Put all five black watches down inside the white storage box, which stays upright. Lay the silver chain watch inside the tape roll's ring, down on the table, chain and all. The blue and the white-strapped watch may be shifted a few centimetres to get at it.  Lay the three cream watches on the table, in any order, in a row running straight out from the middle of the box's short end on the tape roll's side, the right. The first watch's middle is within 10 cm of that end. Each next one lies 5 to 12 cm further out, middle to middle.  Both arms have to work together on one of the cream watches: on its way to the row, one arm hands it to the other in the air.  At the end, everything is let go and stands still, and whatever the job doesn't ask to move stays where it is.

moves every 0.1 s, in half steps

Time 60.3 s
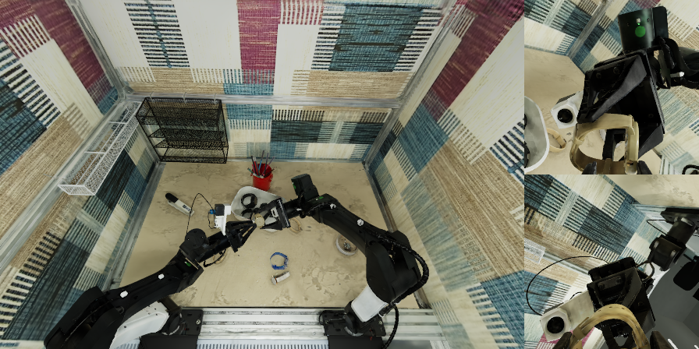C551 R497673332406526477533551421050 L491670329585501553541436435025

R586592539521514440490 L375550563455442530500
R593622549526518424490 L368546571451434532500
R597638538527514412490 L360530557450430530500
R601642529525508406490 L347522542450428530500
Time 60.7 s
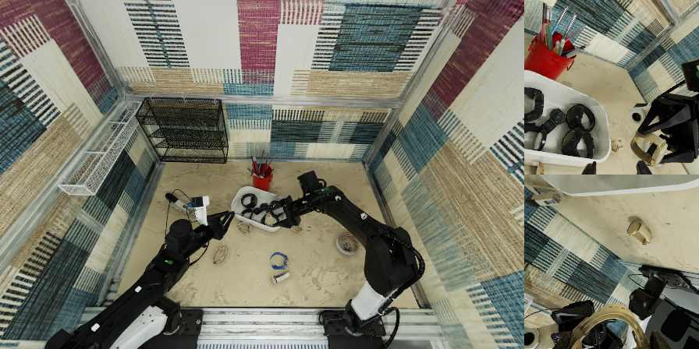C551 R508687340418556491543550425050 L471670339563520575565433464025

R617628524525502401490 L339520507450428530500
R631616526524498400490 L337518483452430529500
R644600520521492399490 L347506464459436525500
R654588513517488399490 L356496452466440521500
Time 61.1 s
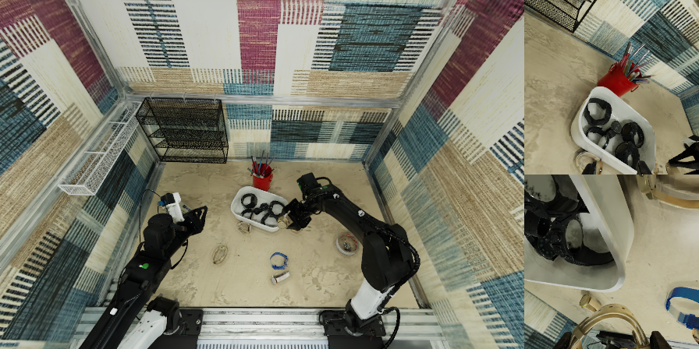C551 R523702344450587501563537432050 L447666339532537587578437498025

R659568510513484399490 L382506449467452518500
R660552512511482400490 L406518447465462515500
R644542516510482412490 L439536436459476513500
R629538518509484422490 L462544420456486511500
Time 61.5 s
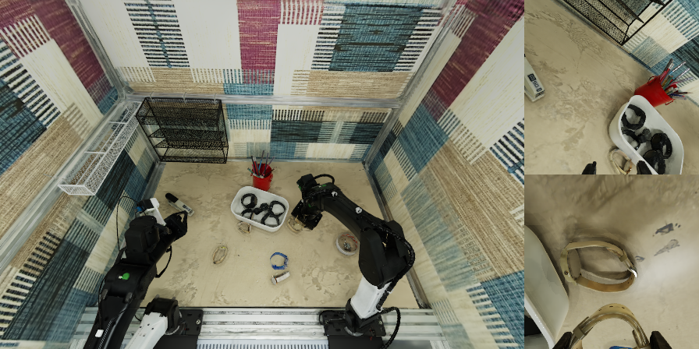C551 R539709347484598506578517440050 L435664333514546587579442518025

R600552506504488441490 L476526408464494509500
R578568496498492455490 L478506403470496508500
R557580484492496470490 L482486418481496506500
R545582482490500478490 L485480435487496505500
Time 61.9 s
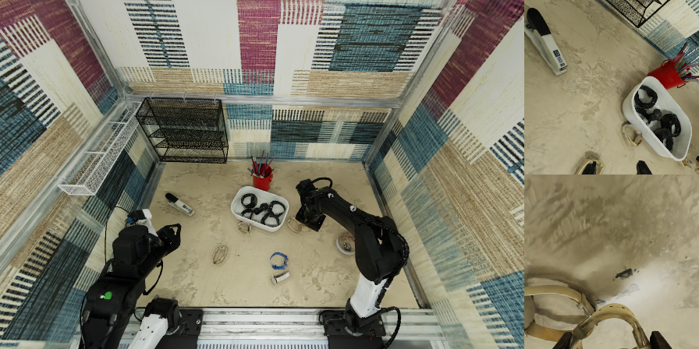C551 R549718348504600508583501445050 L432662320512556582580446526025

R535570481490500483490 L489498460487498505500
R532558480491502484490 L488510475490496506500
R530538481492502486490 L491510484491498505500
R527524483493502488490 L491504489496498505500
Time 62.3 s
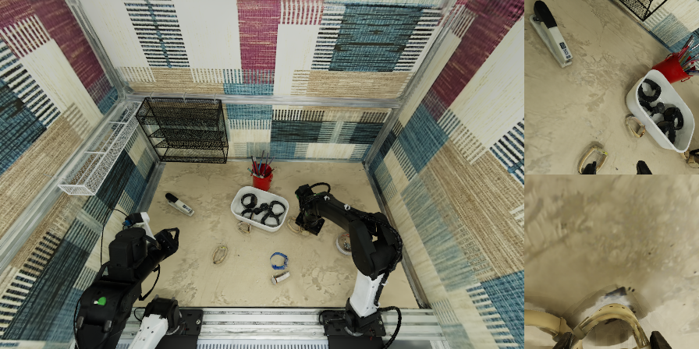C551 R550724348506600506583499445050 L432663317512560579580447528025

R527518483493502488490 L492502490497498504500
R527518483493502488490 L493500492
R527518483493502488490 L493498492
R527518483493502488490 L494498497
